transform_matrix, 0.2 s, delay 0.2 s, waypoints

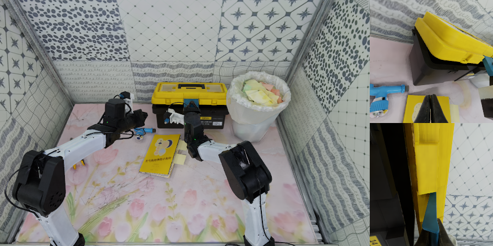R 545 -96 204, 100 -4 -4, 4 1 100, 6. L 501 106 183, 74 -45 -49, -18 -84 51, 0. Camera -111 -64 884, 63 0 -78, 0 -100 0
right matrix: 0.036 0.041 0.999 0.545 0.999 0.013 -0.037 -0.096 -0.015 0.999 -0.040 0.204; gripper: 0.006
left matrix: 0.642 -0.183 0.745 0.501 0.287 -0.843 -0.455 0.106 0.711 0.505 -0.489 0.183; gripper: 0.000

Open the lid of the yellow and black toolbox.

right matrix: 0.017 -0.007 1.000 0.545 1.000 0.015 -0.017 -0.096 -0.015 1.000 0.007 0.244; gripper: 0.000
left matrix: 0.642 -0.185 0.744 0.502 0.286 -0.843 -0.456 0.107 0.711 0.506 -0.488 0.183
